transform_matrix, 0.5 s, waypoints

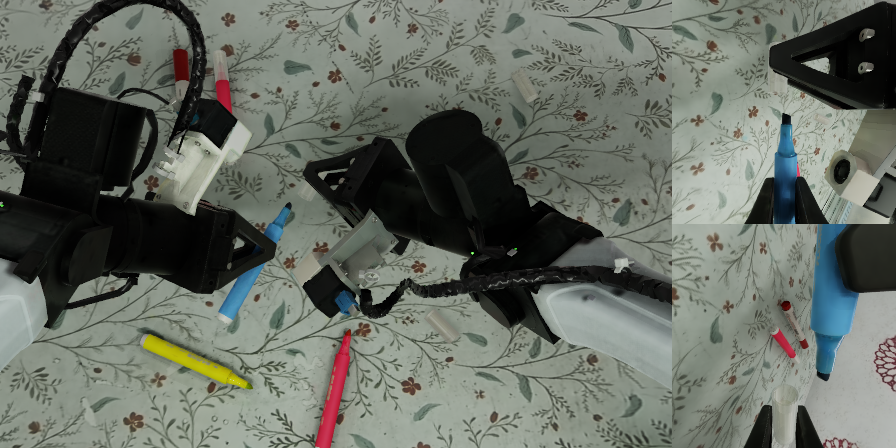R 374 -34 98, 52 66 -54, 35 41 84, 14. L 312 38 121, -3 -69 -72, -48 -62 62, 14. Camera 154 -6 750, 26 -5 -97, -17 -99 0
right matrix: -0.777 0.351 0.522 0.374 0.629 0.410 0.661 -0.034 0.018 0.842 -0.539 0.098; gripper: 0.014
left matrix: 0.877 -0.479 -0.026 0.312 -0.361 -0.624 -0.693 0.038 0.316 0.617 -0.721 0.121; gripper: 0.014

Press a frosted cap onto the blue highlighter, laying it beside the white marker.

right matrix: -0.777 0.315 0.544 0.376 0.629 0.374 0.681 -0.030 0.011 0.872 -0.489 0.113; gripper: 0.000
left matrix: 0.877 -0.479 -0.026 0.312 -0.361 -0.624 -0.693 0.037 0.316 0.617 -0.721 0.120; gripper: 0.000
